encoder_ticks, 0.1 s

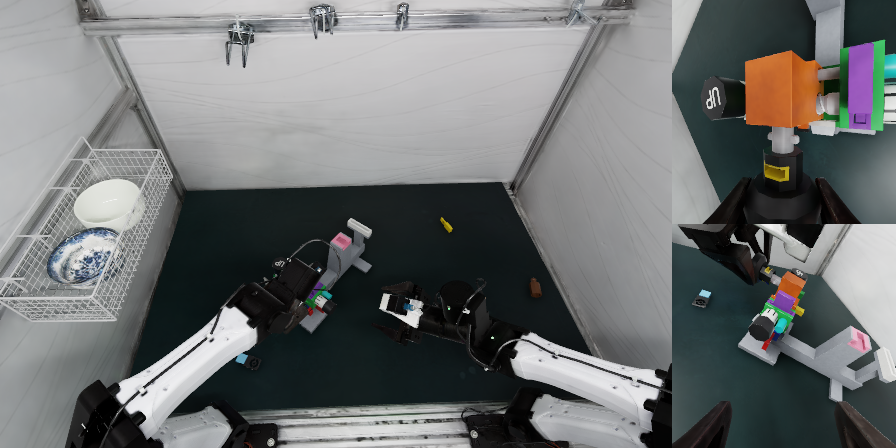R joints 44 61 27 12 -15 -29, 220 -30 169, 46 80 -37, 87 -33 37, 75. L joints -41 67 54 -50 -28 13, 256 194 159, 59 11 -80, -56 -66 -51, 48. Camera -129 82 875, 64 -2 -77, -4 -100 -1
2548,2742,2358,2185,1882,1721,75,1586,2813,2657,1478,1731,2198,48

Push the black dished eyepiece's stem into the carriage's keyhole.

2548,2742,2358,2185,1882,1721,75,1583,2826,2668,1476,1729,2193,35
